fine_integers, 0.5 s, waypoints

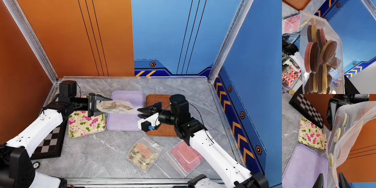R 274 -59 275, 37 89 -27, 52 5 86, 24. L 310 83 282, 6 -99 -16, 71 -7 70, 46. Camera -128 -62 881, 64 0 -77, 0 -100 -1
27354,-5879,27518,-10357,-22401,-18606,2368,31005,8336,28233,16084,7137,-5268,4648

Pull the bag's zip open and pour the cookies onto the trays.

27669,-5461,27723,-10135,-22588,-18892,2420,30990,8339,28215,16084,7143,-5274,104
